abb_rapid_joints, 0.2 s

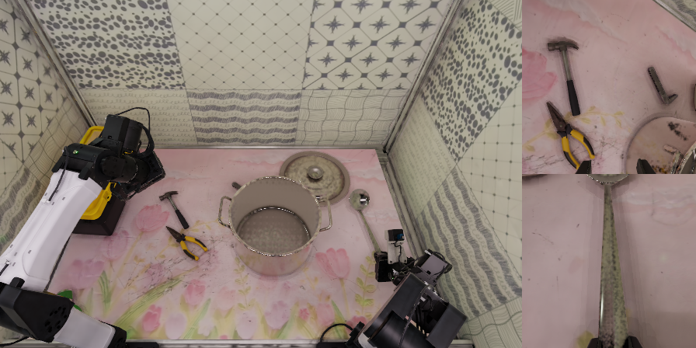R joints -47 76 20 2 -38 -37, 258 -422 39, 77 8 -64, 7 -100 -4, 19. L joints -16 88 100 -68 -3 -43, 364 211 288, 54 -13 -83, 36 -86 36, 30. Camera -117 -55 884, 63 -1 -77, 0 -100 1
T_ROB_R: MoveAbsJ [-46.7,75.9,20.0,2.3,-38.1,-36.8], vmax, fine, tool0;
T_ROB_R: g_MoveTo 19.2;
T_ROB_L: MoveAbsJ [-16.0,88.3,99.9,-67.7,-2.7,-42.6], vmax, fine, tool0;
T_ROB_L: g_MoveTo 30.0;

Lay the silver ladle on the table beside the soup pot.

T_ROB_R: MoveAbsJ [-46.9,80.3,17.0,13.8,-39.0,-35.6], vmax, fine, tool0;
T_ROB_R: g_MoveTo 0.0;
